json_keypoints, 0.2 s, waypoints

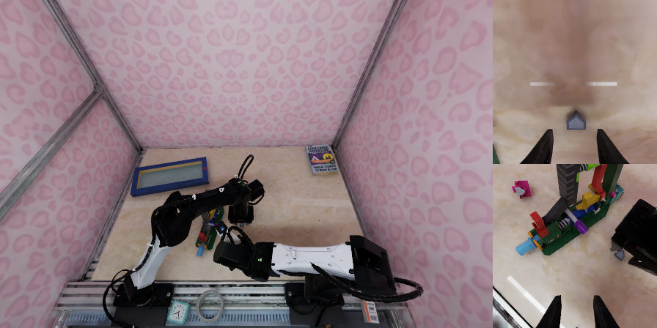R 140 -9 128, 55 39 -74, 64 -77 7, 31. L 266 -43 26, -8 1 -100, 0 -100 -1, 43. Camera -114 -80 884, 64 1 -77, 0 -100 -2
{"right": {"points": [74.0, -55.2, 216.5, 123.9, 11.0, 126.0, 156.6, -28.6, 129.7]}, "left": {"points": [276.7, -43.9, 145.6, 266.4, -74.9, 25.9, 266.5, -11.4, 26.3]}}

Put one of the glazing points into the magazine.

{"right": {"points": [73.9, -55.2, 216.5, 123.7, 11.4, 126.0, 156.9, -29.0, 129.8]}, "left": {"points": [277.3, -44.2, 135.3, 267.2, -75.1, 15.7, 267.8, -12.9, 15.8]}}
